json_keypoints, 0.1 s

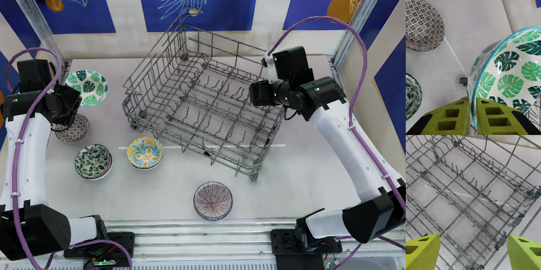R 348 -184 297, 67 16 -73, 23 -97 0, 58. L 331 351 273, 62 2 -78, 71 -43 56, 4. Camera -179 -4 938, 52 0 -86, -2 -100 -1
{"right": {"points": [268.1, -203.2, 384.2, 339.5, -146.0, 297.3, 357.3, -221.7, 296.9]}, "left": {"points": [256.0, 348.7, 367.2, 339.2, 346.0, 280.0, 322.4, 356.0, 266.8]}}

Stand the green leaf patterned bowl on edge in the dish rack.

{"right": {"points": [264.8, -184.8, 403.6, 330.9, -124.2, 316.1, 356.0, -191.4, 318.0]}, "left": {"points": [240.1, 319.9, 389.8, 330.4, 322.1, 310.2, 317.9, 332.9, 298.9]}}
